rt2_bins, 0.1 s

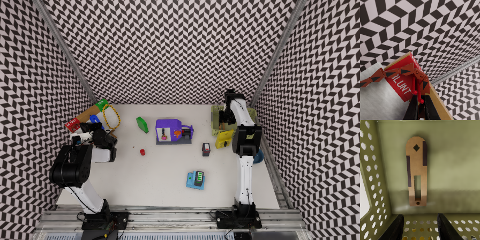R 510 -323 79, 14 -2 -99, -13 -99 0, 46. L 390 457 224, 47 87 14, 37 -34 86, 8. Camera -111 -40 878, 63 0 -78, -1 -100 0

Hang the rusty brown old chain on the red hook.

0 128 128 128 128 128 128 131 127 128 127 128 129 128 199
